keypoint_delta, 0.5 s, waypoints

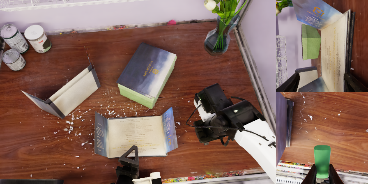R 206 742 208, -4 99 13, 96 1 27, 23. L -27 812 145, 29 30 91, 1 95 -32, 82. Camera 874, -2 90 43, 100 2 0

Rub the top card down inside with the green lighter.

R473480500517497520472497509 L499500501502443518503558479
